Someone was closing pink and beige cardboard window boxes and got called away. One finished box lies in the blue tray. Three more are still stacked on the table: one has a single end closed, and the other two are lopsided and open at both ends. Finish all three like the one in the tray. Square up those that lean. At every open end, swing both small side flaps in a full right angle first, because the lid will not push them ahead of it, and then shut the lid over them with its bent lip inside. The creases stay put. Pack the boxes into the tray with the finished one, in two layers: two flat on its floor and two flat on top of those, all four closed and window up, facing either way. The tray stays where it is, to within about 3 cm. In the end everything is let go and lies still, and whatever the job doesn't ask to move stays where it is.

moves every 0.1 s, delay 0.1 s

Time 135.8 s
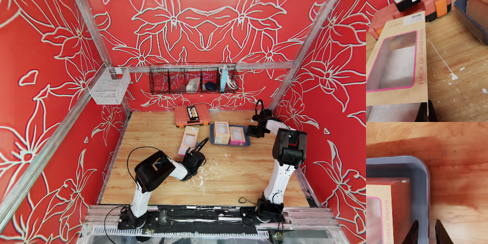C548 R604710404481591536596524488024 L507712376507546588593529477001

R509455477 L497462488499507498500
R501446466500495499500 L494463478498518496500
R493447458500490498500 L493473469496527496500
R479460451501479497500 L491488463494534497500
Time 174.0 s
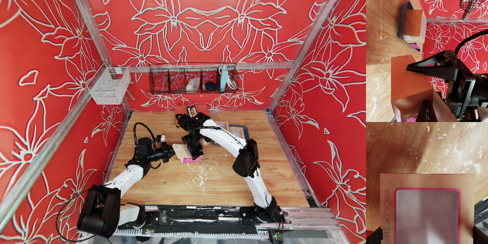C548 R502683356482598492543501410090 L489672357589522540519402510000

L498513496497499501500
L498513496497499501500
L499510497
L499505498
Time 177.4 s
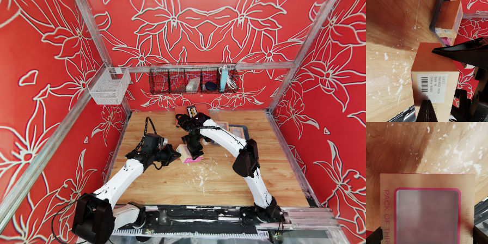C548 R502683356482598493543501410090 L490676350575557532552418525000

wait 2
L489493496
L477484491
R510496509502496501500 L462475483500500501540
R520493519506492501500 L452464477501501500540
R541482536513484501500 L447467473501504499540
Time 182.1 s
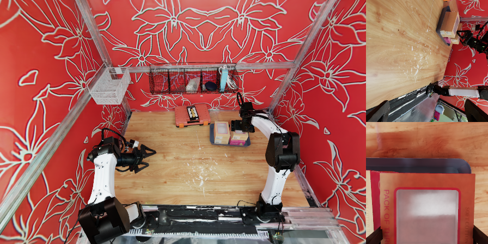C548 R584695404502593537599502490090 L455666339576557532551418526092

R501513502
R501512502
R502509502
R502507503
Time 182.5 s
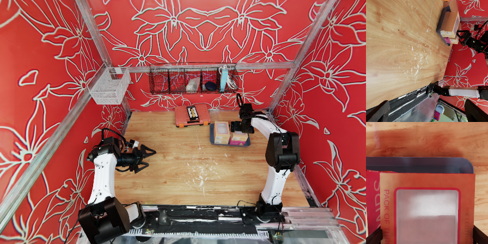C548 R584697404502593538599502490090 L455666339576557532551418526092

R501506503
R501506502
R502507501
R502506501
R501506501
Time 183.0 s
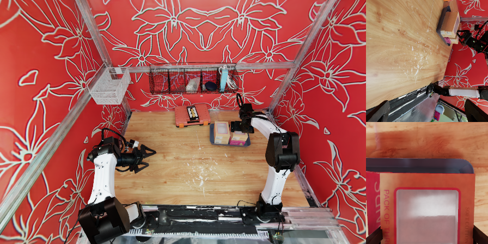C548 R584697404502592539599502490090 L455666339576557532551418526092

R501507500
R500505500
R500502500
hold
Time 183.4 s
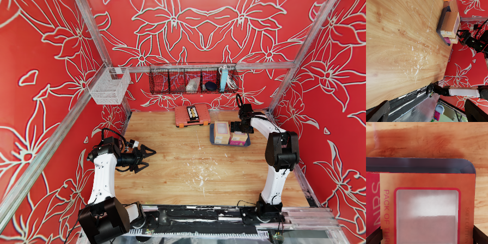C548 R584698405502592538600502491090 L455666339576557532551418526092

hold
R500501500499500500514
hold
hold
R500497500
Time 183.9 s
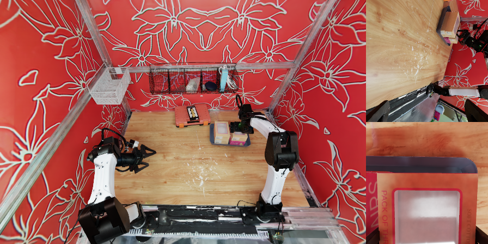C548 R584700404502593537600502491093 L455666339576557532551418526092

R500495500
R500495501
R500491499
R499487498
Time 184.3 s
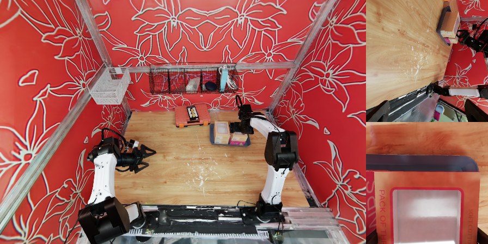C548 R584700404502593536600502491093 L455666339576557532551418526092

R499482495
R500477493
R500470490
R500463489503500501500
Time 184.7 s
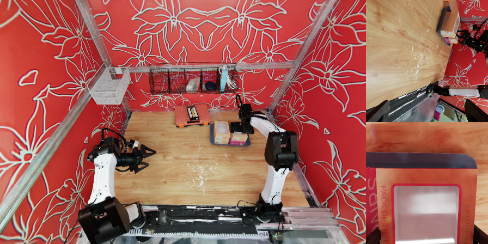C548 R585698403502594535600501491093 L455666339576557532551418526092

R503452477504500501500
R506444465503500501500
R510454454
R514471449
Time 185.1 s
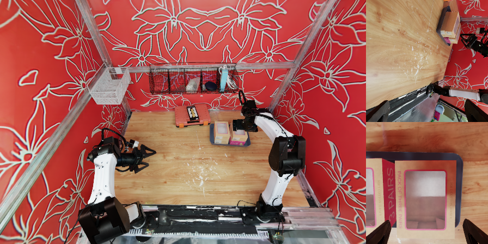C548 R585685398502592538600502491093 L455666339576557532551418526092

R516491447
R512502460497500500500
R510501463
R511497463
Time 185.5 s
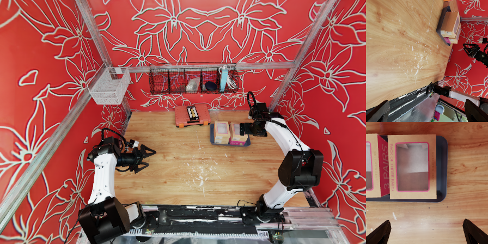C548 R590680383502593537599502490093 L455666339576557532551418526092

R513494459
R511493467
R508495471
R506499474
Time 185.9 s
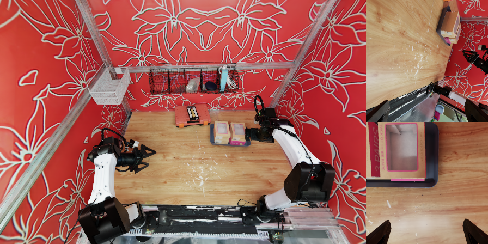C548 R594678374503592539599502489093 L455666339576557532551418526092

R506502473
R505500476
R503500479
R502501483
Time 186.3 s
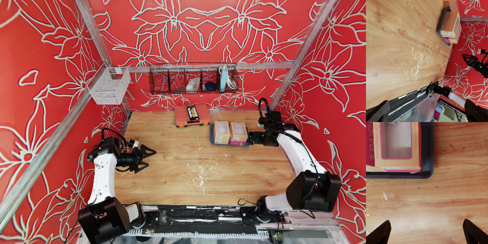C548 R597677367503592538599502490093 L455666339576557532551418526092

R502502484
R502502485
R502501485
R501501485
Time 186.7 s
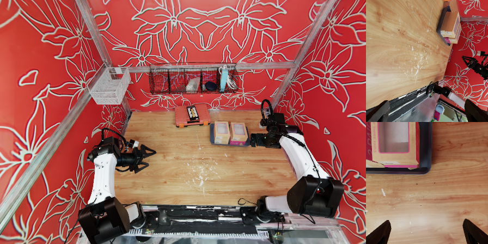C548 R598677364502592538599502490093 L455666339576557532551418526092

R500502487
R499503490
R499503492
R498503494
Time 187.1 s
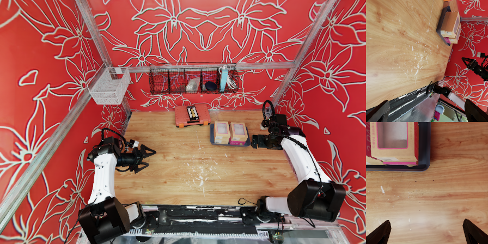C548 R598676362502592538600501490093 L455666339576557532551418526092

R498503494
R498503494
R499502495
R499500498
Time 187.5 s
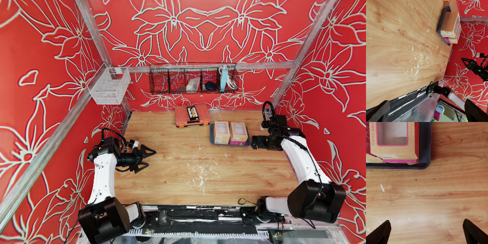C548 R598677361502593538600502491093 L455666339576557532551418526092

hold
hold
hold
hold
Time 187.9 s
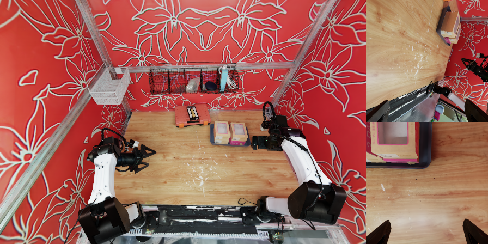C548 R598677361501592538600502491093 L455666339576557532551418526092

hold
hold
hold
hold
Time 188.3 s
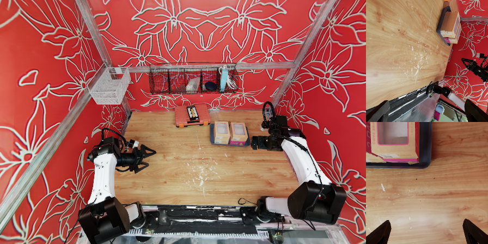C548 R598677361501592538600502491093 L455666339576557532551418526092

hold
hold
hold
hold
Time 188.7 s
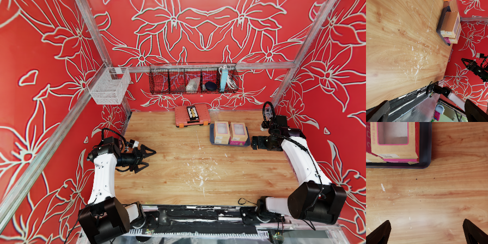C548 R598677361501592538600502491093 L455666339576557532551418526092

hold
hold
hold
hold
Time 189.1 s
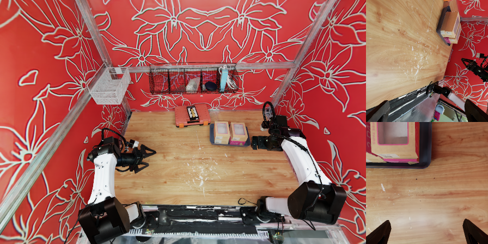C548 R598677361501592538600502491093 L455666339576557532551418526092

done
